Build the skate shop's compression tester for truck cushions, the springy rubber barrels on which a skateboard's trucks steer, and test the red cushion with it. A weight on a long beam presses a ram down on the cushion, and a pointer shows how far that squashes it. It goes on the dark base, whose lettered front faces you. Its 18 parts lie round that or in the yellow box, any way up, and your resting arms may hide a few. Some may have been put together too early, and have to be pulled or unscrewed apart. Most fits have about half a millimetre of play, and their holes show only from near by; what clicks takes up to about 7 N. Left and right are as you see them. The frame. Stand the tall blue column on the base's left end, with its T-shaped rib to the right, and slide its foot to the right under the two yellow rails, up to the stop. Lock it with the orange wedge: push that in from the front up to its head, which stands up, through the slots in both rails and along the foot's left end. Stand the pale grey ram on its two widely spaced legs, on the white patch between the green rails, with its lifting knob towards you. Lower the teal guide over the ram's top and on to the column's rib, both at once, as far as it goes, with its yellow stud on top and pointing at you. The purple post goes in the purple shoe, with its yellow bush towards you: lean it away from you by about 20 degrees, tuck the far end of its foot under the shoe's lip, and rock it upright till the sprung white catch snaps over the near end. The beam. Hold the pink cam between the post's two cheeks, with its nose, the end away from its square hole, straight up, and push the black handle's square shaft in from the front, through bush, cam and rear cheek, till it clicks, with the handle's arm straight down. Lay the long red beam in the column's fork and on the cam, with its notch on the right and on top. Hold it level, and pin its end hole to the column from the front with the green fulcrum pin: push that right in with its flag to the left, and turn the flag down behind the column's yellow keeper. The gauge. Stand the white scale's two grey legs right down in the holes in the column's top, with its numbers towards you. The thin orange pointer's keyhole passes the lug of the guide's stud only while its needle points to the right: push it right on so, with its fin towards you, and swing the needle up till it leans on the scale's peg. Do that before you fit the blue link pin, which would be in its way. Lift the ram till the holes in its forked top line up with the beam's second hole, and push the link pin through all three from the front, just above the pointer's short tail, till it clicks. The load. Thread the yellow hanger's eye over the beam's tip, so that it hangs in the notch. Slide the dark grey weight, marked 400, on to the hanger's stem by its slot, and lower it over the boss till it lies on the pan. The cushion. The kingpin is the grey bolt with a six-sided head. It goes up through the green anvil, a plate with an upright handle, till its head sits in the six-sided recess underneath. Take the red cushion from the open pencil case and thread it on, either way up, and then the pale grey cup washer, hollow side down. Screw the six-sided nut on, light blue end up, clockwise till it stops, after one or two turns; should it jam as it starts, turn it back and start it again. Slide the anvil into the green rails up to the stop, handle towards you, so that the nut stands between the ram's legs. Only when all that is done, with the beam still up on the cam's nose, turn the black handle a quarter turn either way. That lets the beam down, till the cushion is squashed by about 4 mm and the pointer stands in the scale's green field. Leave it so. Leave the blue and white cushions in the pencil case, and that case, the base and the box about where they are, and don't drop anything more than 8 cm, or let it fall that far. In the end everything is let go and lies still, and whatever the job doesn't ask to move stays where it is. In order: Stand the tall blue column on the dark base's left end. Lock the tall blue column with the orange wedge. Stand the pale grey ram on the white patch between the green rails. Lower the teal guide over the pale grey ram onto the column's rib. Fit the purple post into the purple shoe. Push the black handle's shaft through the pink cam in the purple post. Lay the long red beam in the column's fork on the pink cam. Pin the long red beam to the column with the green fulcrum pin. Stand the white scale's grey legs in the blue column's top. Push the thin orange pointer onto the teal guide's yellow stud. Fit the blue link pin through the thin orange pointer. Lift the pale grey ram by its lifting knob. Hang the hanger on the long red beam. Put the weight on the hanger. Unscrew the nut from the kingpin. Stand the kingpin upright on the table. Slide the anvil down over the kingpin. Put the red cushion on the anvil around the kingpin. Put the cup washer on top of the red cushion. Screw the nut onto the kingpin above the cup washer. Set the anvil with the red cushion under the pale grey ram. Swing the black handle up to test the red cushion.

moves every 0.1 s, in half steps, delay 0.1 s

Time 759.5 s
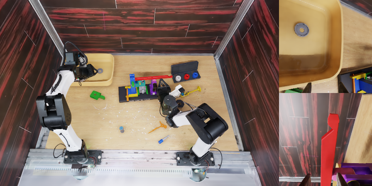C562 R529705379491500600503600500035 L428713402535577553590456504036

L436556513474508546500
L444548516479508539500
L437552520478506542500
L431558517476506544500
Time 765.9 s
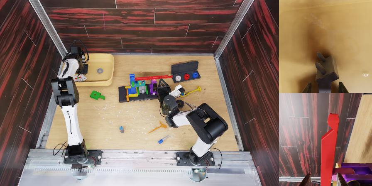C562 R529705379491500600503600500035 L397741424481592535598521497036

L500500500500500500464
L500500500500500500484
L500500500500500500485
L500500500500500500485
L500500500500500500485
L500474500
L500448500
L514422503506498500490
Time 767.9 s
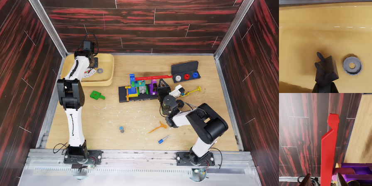C562 R529705379491500600503600500035 L417724426476584549597522510016

L570376514550482489490
L576368509553482487490
L582366506556482484490
L576368506556482481490
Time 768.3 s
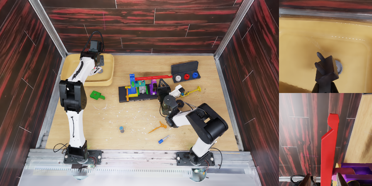C562 R529705379491500600503600500035 L427717426475577558597517518016

L572368502556482478490
L571370497556482475490
L564376493553484475490
L567372490555484471490
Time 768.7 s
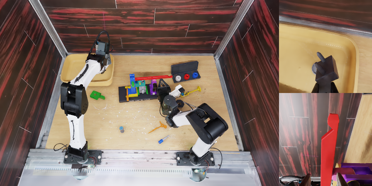C562 R529705379491500600503600500035 L439709424477569569597508525016

L567370484556484470490
L560376485552484471490
L562374478554484467490
L561372474555484463490
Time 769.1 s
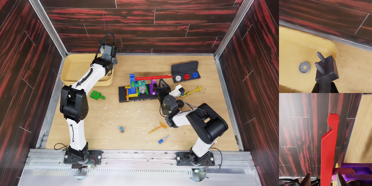C562 R529705379491500600503600500035 L449701421479560578595495530016

L549382474550486465490
L551378470550488462490
L553376463551488458490
L542386466547488462490
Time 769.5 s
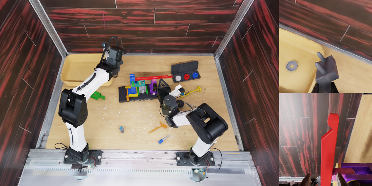C562 R529705379491500600503600500035 L458695416482550585593480532016

L543386464545490461490
L537388466544490459490
L531396463541490459490
L524402470537492466490
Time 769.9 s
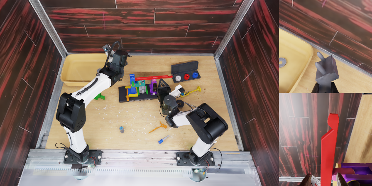C562 R529705379491500600503600500035 L465689411485541590588465531016

L521406473532492467490
L515410475531494469490
L514416474530494470490
L514418474528496474490
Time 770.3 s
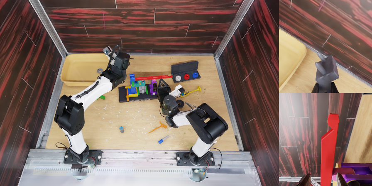C562 R529705379491500600503600500035 L468686407486536592584454530016

L514418477528496474490
L514420477526496476490
L511420476525496474490
L511420476524498476490
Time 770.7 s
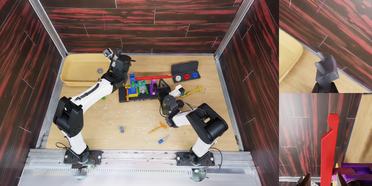C562 R529705379491500600503600500035 L470684405487532594581449529016

L508424479524498478490
L504428483521498481490
L503432486519498482490
L503434489518498484490
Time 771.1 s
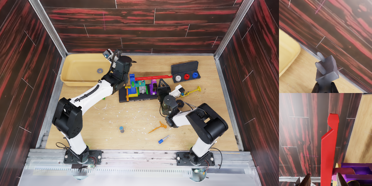C562 R529705379491500600503600500035 L471682404488530594579445528016

L503434489519500485490
L503434489518500487490
L503440489516500488490
L500458494510500491490
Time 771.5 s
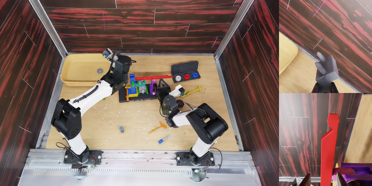C562 R529705379491500600503600500035 L471679403488528595577442526016

L501482499504500496490
hold
L503504503
L503504503
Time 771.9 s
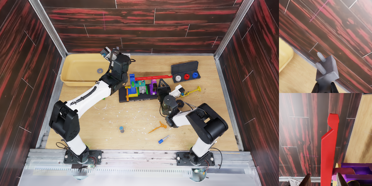C562 R529705379491500600503600500035 L471674402489523597574437523016

L503502503
L503502503
L503502503
L503504503
L501506501
L501510501
L501510501
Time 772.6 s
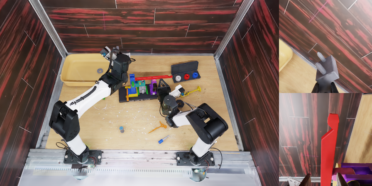C562 R529705379491500600503600500035 L471673402489523597574437523016

L501508501
L501508501
L503506503
L501506501
